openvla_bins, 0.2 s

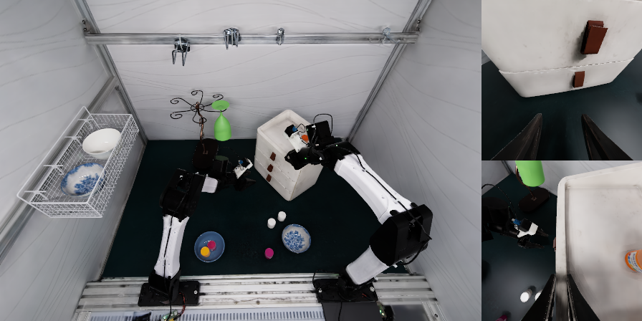R 188 -12 829, -39 5 92, 82 -44 37, 15. L 46 82 1022, 86 0 52, 38 67 -64, 55. Camera 879, 0 -64 -76

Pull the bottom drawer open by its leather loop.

120 131 128 125 140 142 0 128 127 130 130 130 128 159
